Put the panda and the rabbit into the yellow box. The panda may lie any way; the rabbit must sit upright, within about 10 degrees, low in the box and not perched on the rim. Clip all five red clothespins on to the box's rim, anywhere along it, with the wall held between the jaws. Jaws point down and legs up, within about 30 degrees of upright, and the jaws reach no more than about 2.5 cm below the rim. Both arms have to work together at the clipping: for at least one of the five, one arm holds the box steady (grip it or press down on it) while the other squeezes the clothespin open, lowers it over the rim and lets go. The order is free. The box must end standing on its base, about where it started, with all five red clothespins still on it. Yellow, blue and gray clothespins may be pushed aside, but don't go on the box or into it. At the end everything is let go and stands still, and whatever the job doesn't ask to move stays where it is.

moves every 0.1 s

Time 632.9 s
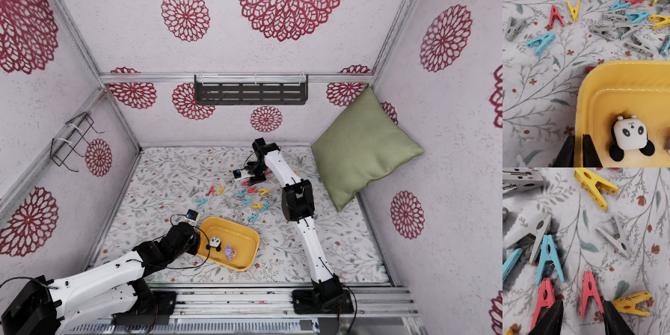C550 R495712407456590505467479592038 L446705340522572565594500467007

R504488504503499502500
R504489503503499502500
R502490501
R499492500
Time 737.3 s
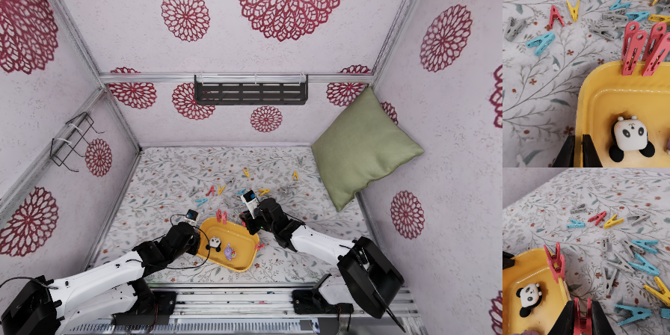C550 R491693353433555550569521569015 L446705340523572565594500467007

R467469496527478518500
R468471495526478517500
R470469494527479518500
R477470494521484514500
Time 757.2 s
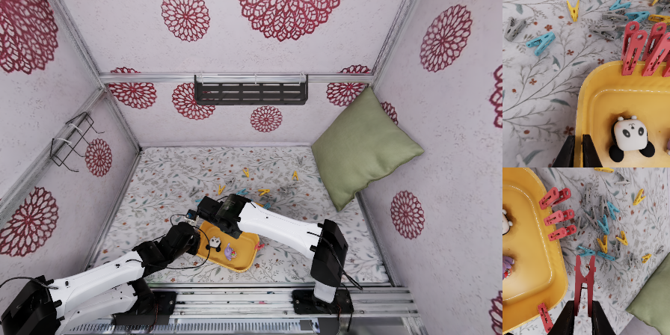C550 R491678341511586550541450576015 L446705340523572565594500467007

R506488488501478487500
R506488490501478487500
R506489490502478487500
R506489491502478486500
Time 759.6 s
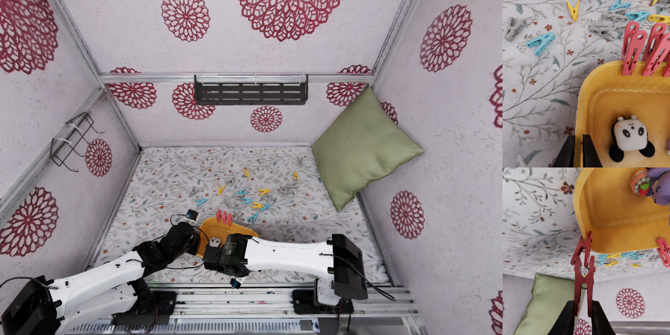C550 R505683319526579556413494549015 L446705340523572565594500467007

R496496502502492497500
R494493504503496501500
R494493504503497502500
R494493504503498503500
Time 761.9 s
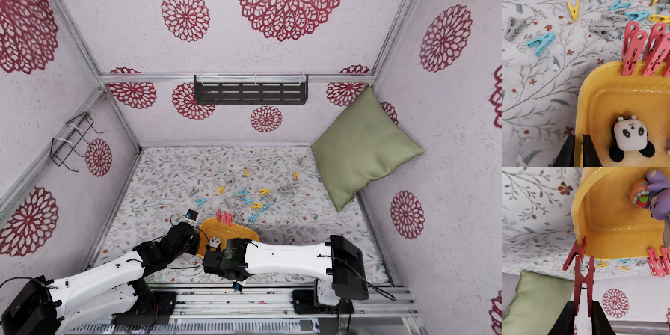C550 R503685320522577560408495540015 L446705340523572565594500467007

R504520500499498493500
R504520500499498494500
R503516500499499494500
R503514500499499494500
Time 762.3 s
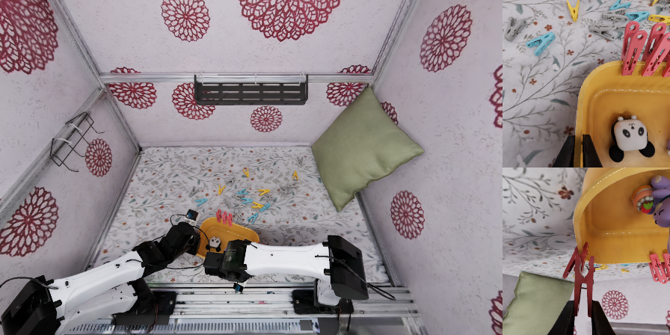C550 R503687320522577560408496539015 L446705340523572565594500467007

R503512500499499494500
R503511500499499494500
R504511500499499494500
R504511500499499494500
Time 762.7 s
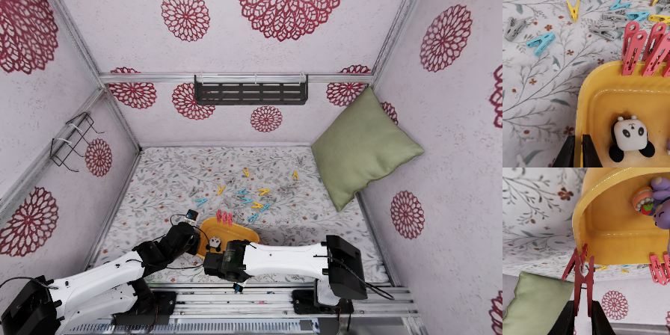C550 R503688320523577560408497539015 L446705340523572565594500467007

R504510500499499495500
R503506500499499496500
R502502500
hold
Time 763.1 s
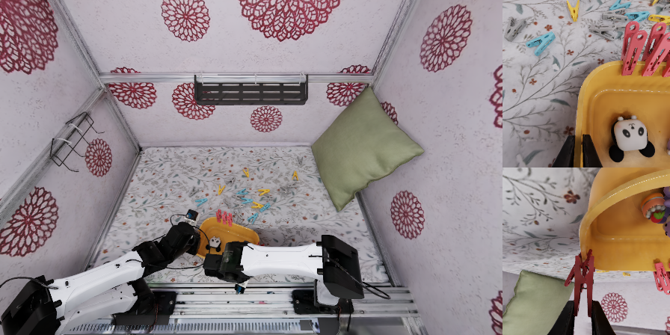C550 R503690320525577559407501538015 L446705340523572565594500467007

hold
hold
R501502500
R501504500
R501506500
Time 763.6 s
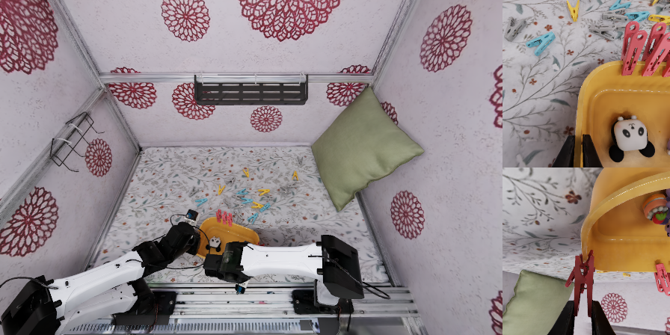C550 R504691320525576559407501538015 L446705340523572565594500467007

R500506500
R499507500
R498507500
R498509500
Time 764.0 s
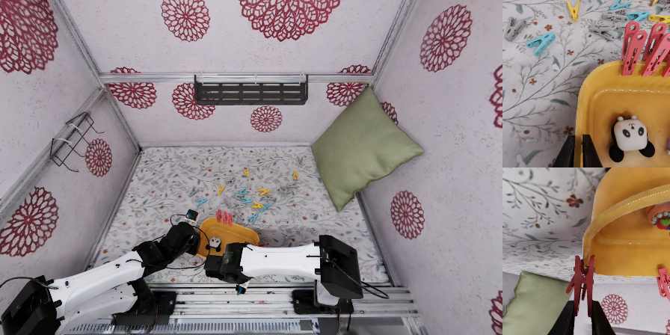C550 R504693320526576559407502538015 L446705340523572565594500467007

R498509500
R498507500
R498505500
R499505500
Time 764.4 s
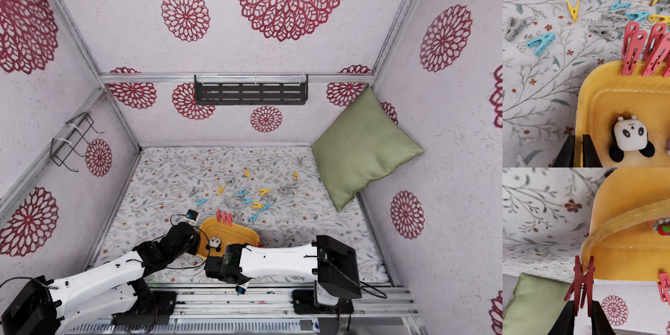C550 R504695320526576559407502538015 L446705340523572565594500467007

R499504500
R499503500
hold
hold
hold
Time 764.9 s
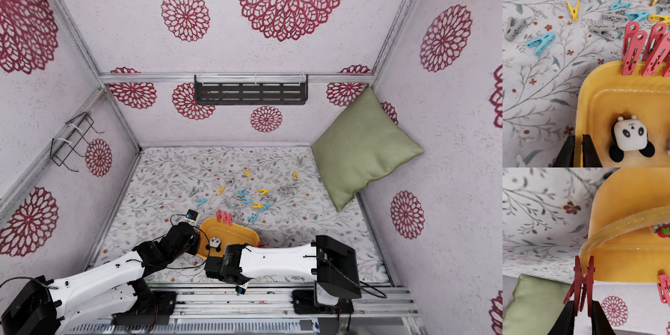C550 R503695320525576559407501538015 L446705340523572565594500467007

R500501500500500501540 L500500500500500500528
R500501499500500500540 L500500500500500500528
R500500499500500501523 L500500500500500500517
hold
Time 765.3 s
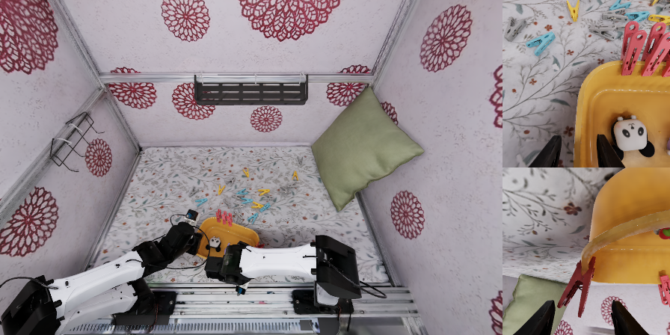C550 R504696320525576559407502538054 L446705340523572565594500467034

hold
hold
R498482496 L499482496
R497464492 L498465493
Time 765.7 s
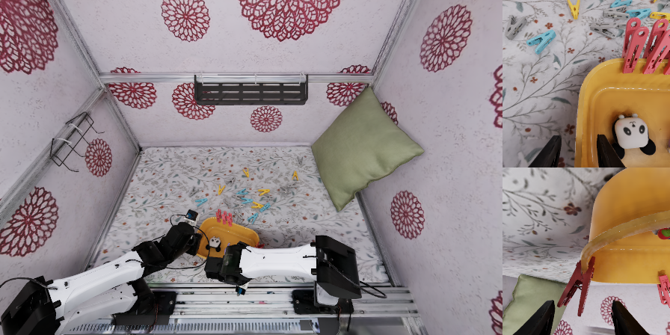C550 R503694320525576560407502537054 L446704339522573565594501467034

R497456493 L497455492
R501457495 L497457491
R508472497 L493472487
R509482498 L492483486497499503500
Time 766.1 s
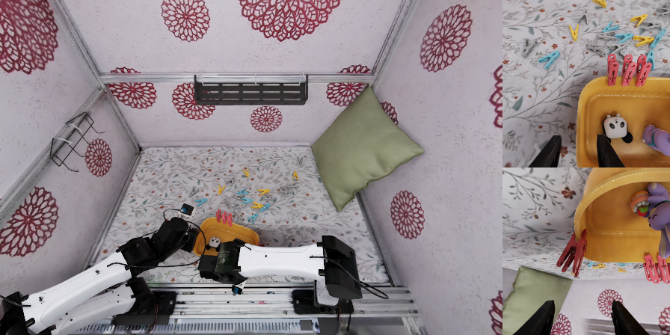C550 R501685319524576560407501536054 L446691338524571567594500466034

R507488498 L493484488497499502500
R504490499 L495487492
R502490499 L496487495
R502490499 L498488495
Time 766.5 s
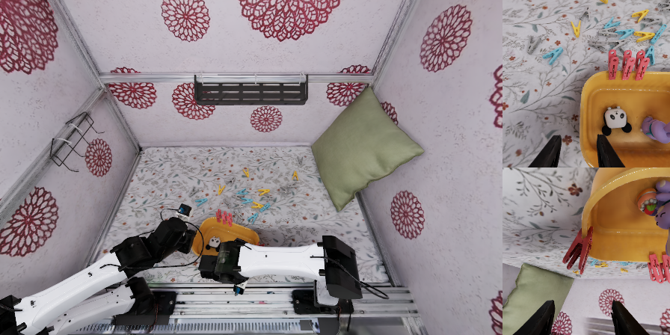C550 R502684319526576560407503537054 L444688335522573565594502466034

R501492499 L499486496
R501495499 L500484496
R501498499 L499484497
L499484496
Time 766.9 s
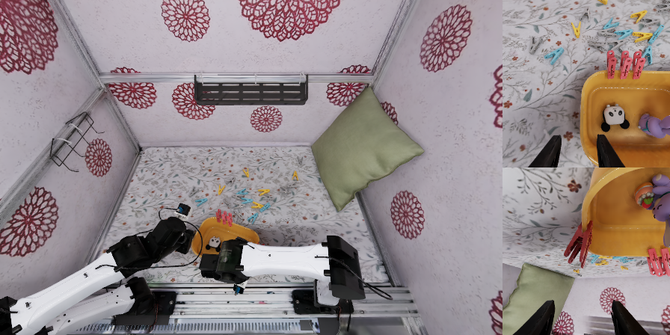C550 R503682318525576560407501537054 L444685334522573565594502466034

L499486497
L500489498
L500492499
L501493500
